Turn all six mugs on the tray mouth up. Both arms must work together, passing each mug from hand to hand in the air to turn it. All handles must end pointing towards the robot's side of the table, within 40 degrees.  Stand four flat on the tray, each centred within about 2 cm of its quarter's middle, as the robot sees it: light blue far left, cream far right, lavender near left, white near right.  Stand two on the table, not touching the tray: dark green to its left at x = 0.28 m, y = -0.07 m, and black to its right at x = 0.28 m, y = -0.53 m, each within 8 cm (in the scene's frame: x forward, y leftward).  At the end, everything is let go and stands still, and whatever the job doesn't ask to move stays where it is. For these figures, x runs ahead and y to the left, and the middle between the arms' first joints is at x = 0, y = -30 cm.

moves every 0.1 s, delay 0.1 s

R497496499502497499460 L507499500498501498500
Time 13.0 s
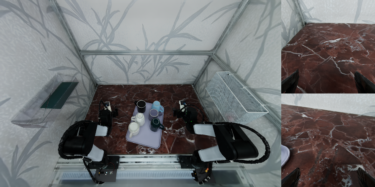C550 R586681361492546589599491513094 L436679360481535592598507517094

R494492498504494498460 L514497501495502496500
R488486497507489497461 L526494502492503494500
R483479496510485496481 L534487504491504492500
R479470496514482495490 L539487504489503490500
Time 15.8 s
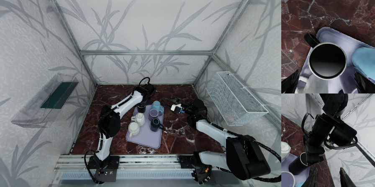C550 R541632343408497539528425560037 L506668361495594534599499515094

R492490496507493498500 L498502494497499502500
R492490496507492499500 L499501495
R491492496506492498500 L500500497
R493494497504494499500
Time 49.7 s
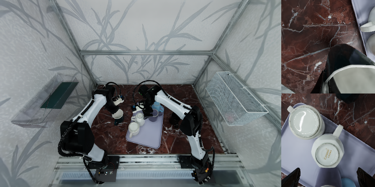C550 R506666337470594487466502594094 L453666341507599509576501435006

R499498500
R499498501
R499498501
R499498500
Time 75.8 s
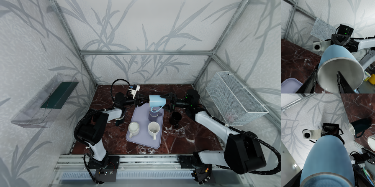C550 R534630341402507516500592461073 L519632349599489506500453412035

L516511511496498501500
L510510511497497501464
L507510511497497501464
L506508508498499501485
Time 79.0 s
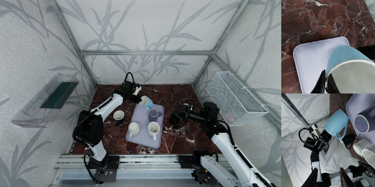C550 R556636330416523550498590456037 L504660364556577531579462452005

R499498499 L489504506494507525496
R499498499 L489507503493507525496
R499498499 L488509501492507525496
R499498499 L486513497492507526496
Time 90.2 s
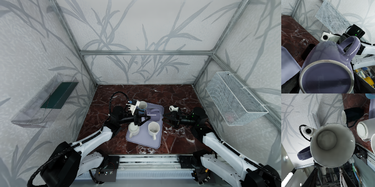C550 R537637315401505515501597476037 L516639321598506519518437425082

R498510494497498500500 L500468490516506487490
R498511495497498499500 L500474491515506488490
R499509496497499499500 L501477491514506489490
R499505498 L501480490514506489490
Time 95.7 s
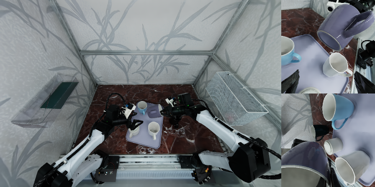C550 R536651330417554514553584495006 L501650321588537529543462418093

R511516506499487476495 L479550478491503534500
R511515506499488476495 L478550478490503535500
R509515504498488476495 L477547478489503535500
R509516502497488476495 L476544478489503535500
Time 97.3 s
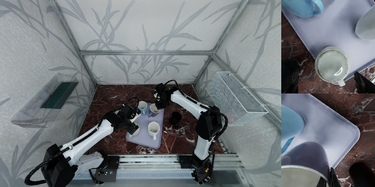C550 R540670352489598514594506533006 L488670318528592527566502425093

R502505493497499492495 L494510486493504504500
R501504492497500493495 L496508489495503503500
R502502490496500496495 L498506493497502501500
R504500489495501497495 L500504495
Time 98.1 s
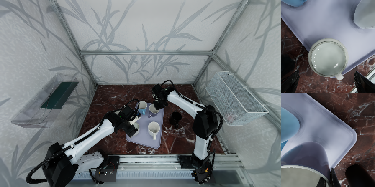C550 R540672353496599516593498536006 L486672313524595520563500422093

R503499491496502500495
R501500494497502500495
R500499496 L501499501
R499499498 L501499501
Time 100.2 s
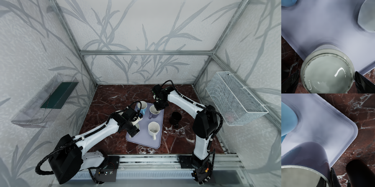C550 R541672351498599512594498534006 L489681316525595519561500420093

L505510503
L502508501
L501507499499501501460
L500506498498501501460
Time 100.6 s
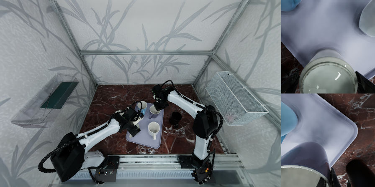C550 R541672351498599512594498534006 L491683317527594521560500420088

L498505498498501502460
L497503499498500502460
R498494497500497502495 L498497499498500502460
R495489493500495503495 L498491499
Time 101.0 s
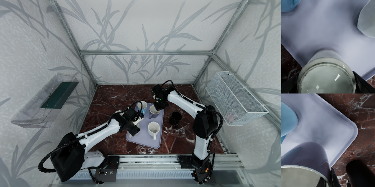C550 R541672351498599512594498534006 L491683317527594521560500420083

R489481487500492506495 L498481499
R484473482500490508495 L498471500
R476466477500487510495 L494461500501498499490
R471461475500485512495 L489454499503496497490
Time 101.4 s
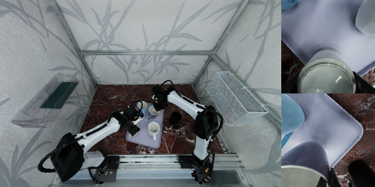C550 R537670348493599511592502540006 L491679316525595518560499420083

R466465474500483511495 L482452496503493494490
R464472474499482510495 L478453495503491493490
R462482473499481506495 L474457494502488493490
R462489474499481503495 L473459493502486492490
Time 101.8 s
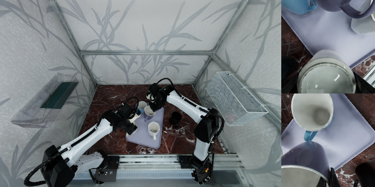C550 R526661343482598511583510555006 L486666315528593523564500423083

R462500475499480499495 L471461493503484492490
R463511476498480495495 L470461495504483492490
R467522477498481492495 L467464497505483492490
R470526477499481490495 L465467499506482492490
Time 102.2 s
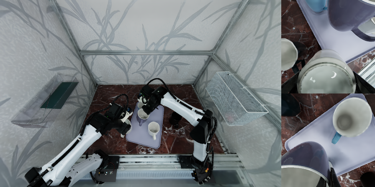C550 R512659336478597509570510571006 L476656313530590531575498434083

R475528479501483490495 L464473501506483492490
R477528481503484490495 L465477502507484493490
R482528485503487491495 L472482504507488493490
R485528490504489493495 L479485504508492494490
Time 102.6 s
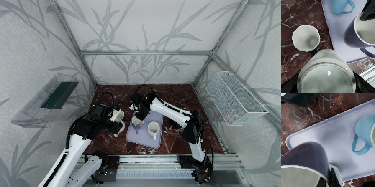C550 R502667328485599505556504583006 L462650312527587542588496452083

R492520497503493496495 L491490504506497495490
R498518502503497497495 L499493503504501497490
R503521503501499497495 L504496503502503497490
R506521502500499497495 L504496504502503498490
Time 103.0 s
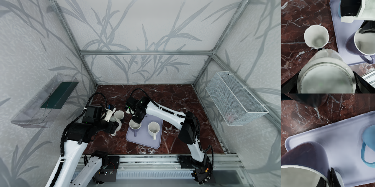C550 R497671326487599508550500587006 L458648312527584547591495458083

R506517500500499497495 L503496505503502498490
R505512500 L502496505503501499490
R505509501 L501496505503501499490
R505512500 L501496505
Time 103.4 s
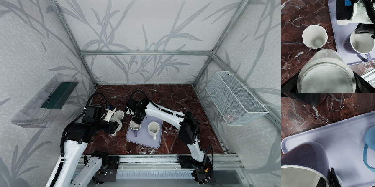C550 R497674326487599508550500587006 L458648312528584547590494457083

R506517499499500497495 L501497505
R506518499499500497495 L501497504
R504516500 L501498503
R503516501
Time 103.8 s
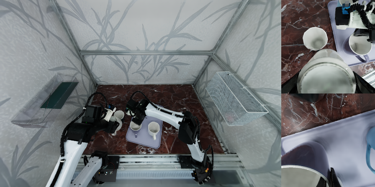C550 R498677326488599507550499587006 L459647313529583548590494456083

R504514501
R504514501
R504514500
R504513500
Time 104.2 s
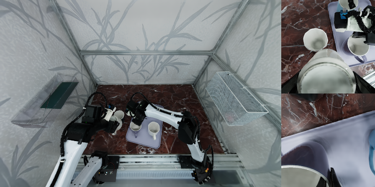C550 R498680326488599508549499587006 L459647313529582549590494456083

R504512500
R504511500
R504511499
R505510499499500497495
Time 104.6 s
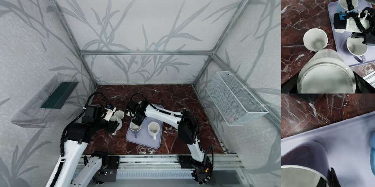C550 R497681326487599508549499587006 L459647313529582549590494456083

R506510499499500497495
R506509499499500497495
R506509499499500497495
R505508499499500497495
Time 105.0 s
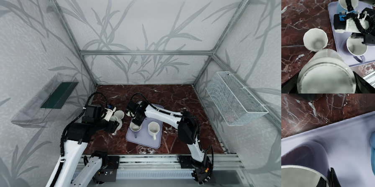C550 R497681326487599508549499587006 L459647313529582549590494456083

R503506499
R502504499
R502502499
R502501500
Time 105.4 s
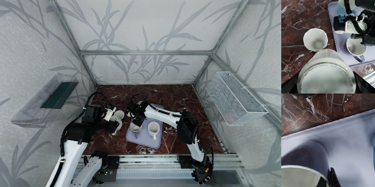C550 R498683326489599508549499587006 L459647313529582549590494456083

R502501500
R502501499
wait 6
R502500499500500499523
R502500499499500499523
R502495499499500499517
R500490500
R498481501
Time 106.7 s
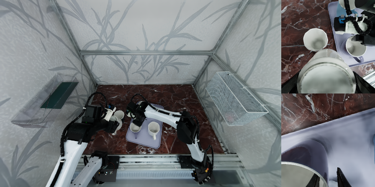C550 R499683325490599507549499587027 L459647313529582549590494456083

R496473502
R495467503
R497465502
R500466502500501505509
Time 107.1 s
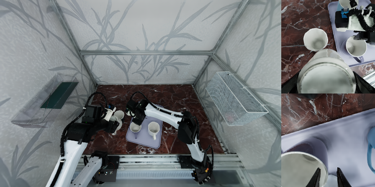C550 R498677326490599507549499587027 L459647313529582549590494456083

R502468503499502509509
R505471504497504515505
R505464507497505522500
R502461510498506529500 L506499502499500495490
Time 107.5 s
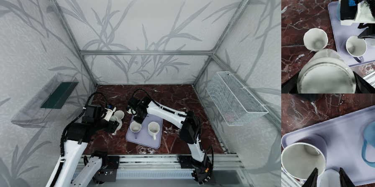C550 R501672326486599504551504586036 L459647313529582549590494456083

R496461512499506533500 L513497503499500491490
R494465512500505535500 L524494506499500483490
R493468514501505535500 L533490509499500476490
R495469515501505536500 L541487513499500471490
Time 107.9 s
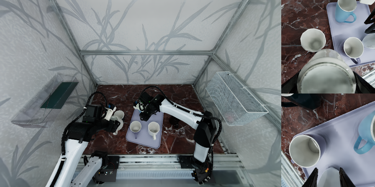C550 R507666328464593502555520581036 L461647314533581548590487459083

R495467517502505537500 L547485516500501469490
R497466518503505538500 L551483519500502467490
R498465518504505538500 L552481522500502467490
R499463518504504538500 L551478524501502466490
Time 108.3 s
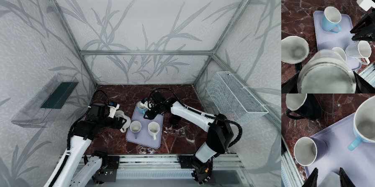C550 R512665331440580504555537575036 L472647318552572545585463461083

R500462519504504538500 L551476525501502466490
R502460520504504538500 L551474526501502465490
R505459519504503537500 L551472526501503465490
R508456518505503537500 L550470527502504465490
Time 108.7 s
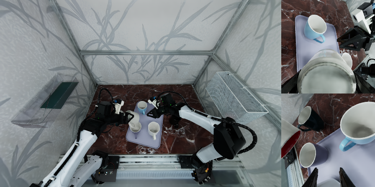C550 R518664336421561509549554568036 L485647325569558543572439466083

R509454518505502537500 L550468527502504465490
R512452516504501537500 L548466526503505465490
R513449516503500536500 L546464524503505465490
R507454511505498527500 L533463516505505473490
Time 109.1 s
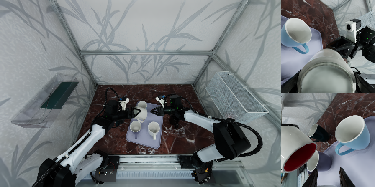C550 R524660341408535515537570562036 L499648333582539541552420472083

R508457509504496524500 L529461513505505474490
R509463507502495522500 L526461511506505474490
R510471505500495519500 L524467508505505477490
R512474505500496516500 L521473505503505479490
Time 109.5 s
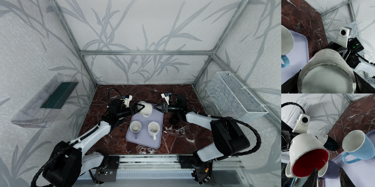C550 R528653344402515516521577560036 L507645338589522540534409475083

R509473502501496514500 L517470503504505480490
R509474501502496512500 L515470503505505481490
R508477501502496510500 L513472502505505483490
R506481500503497508500 L510474499506504486490
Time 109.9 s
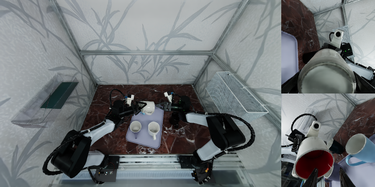C550 R532649346401504515511582556036 L511643341592510538519404479083

R505483500503497507500 L510476498506504487490
R506485500502497506500 L509477498506504488490
R507485501502498506500 L509480499505504488490
R507486501502498506500 L508481499505503489490
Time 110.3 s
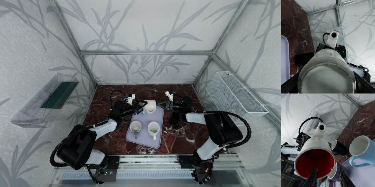C550 R534647347401498513506584555036 L513642342593502537510402480083

R504487500503498505500 L506481497506503491490
R502490499503498503500 L504481496507503494490
R501490499504499502500 L503482496507502495490
R501491500504499501500 L502484496507502496490
